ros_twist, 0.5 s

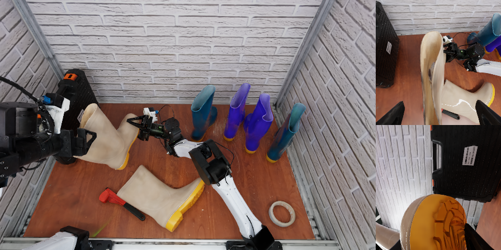R 447 183 180, 6 97 23, 3 23 -97, 61. L 231 245 410, 73 -21 -65, -17 -98 12, 88. Camera -114 -58 892, 62 -1 -78, 0 -100 1

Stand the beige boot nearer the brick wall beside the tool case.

right_twist: {linear: {x: 0.000, y: 0.000, z: 0.000}, angular: {x: 0.00, y: 0.00, z: 0.00}}
right_gripper: {position: 0.023}
left_twist: {linear: {x: 0.050, y: -0.012, z: -0.041}, angular: {x: 0.01, y: 0.02, z: 0.00}}
left_gripper: {position: 0.088}
